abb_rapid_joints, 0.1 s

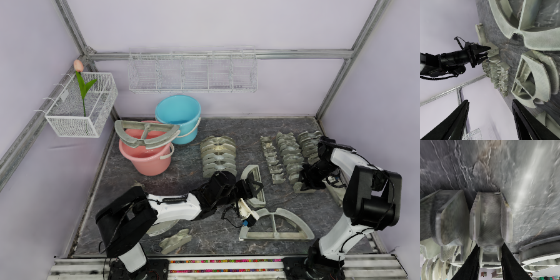R joints -14 101 67 -59 -14 73, 296 -334 48, 1 26 -97, -100 -4 -2, 30. L joints -58 95 48 25 9 110, 236 -110 143, 36 -85 -38, 10 44 -89, 66. Camera -122 62 864, 64 -1 -77, -1 -100 0
T_ROB_R: MoveAbsJ [-14.0,101.5,67.2,-59.0,-14.2,72.6], vmax, fine, tool0;
T_ROB_R: g_MoveTo 29.5;
T_ROB_L: MoveAbsJ [-57.8,95.1,47.5,25.4,9.0,109.7], vmax, fine, tool0;
T_ROB_L: g_MoveTo 66.1;

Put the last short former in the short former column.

T_ROB_R: g_MoveTo 42.5;
T_ROB_L: g_MoveTo 66.7;
